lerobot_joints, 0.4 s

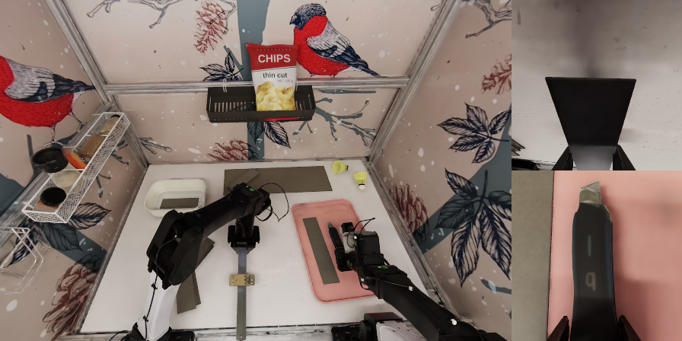R joints 2 59 16 -9 -1 -3, 254 -294 25, 60 3 -80, 8 -100 2, 35. L joints -41 123 100 -82 6 -41, 253 63 63, -26 9 -96, 1 -100 -10, 27. Camera -62 18 811, 68 -1 -73, -2 -100 -1
{"right_j1.pos": 2.5, "right_j2.pos": 59.0, "right_j3.pos": 15.9, "right_j4.pos": -9.3, "right_j5.pos": -0.9, "right_j6.pos": -2.9, "right_grip.pos": 39, "left_j1.pos": -40.7, "left_j2.pos": 123.0, "left_j3.pos": 100.1, "left_j4.pos": -82.0, "left_j5.pos": 6.3, "left_j6.pos": -40.8, "left_grip.pos": 30}

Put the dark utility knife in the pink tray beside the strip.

{"right_j1.pos": 2.2, "right_j2.pos": 59.6, "right_j3.pos": 15.4, "right_j4.pos": -6.3, "right_j5.pos": -2.5, "right_j6.pos": -3.6, "right_grip.pos": 21, "left_j1.pos": -40.8, "left_j2.pos": 123.0, "left_j3.pos": 100.1, "left_j4.pos": -82.0, "left_j5.pos": 6.4, "left_j6.pos": -40.9, "left_grip.pos": 15}
